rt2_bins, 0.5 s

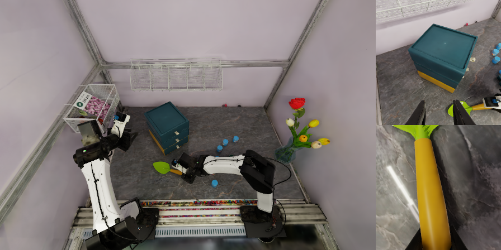R 200 65 16, 16 29 -95, 88 -48 0, 24. L 281 306 330, 75 -42 -51, -48 -88 1, 34. Camera -126 70 891, 62 -2 -78, -2 -100 1

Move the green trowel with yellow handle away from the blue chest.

0 122 138 147 125 129 123 225 128 128 128 128 128 128 158
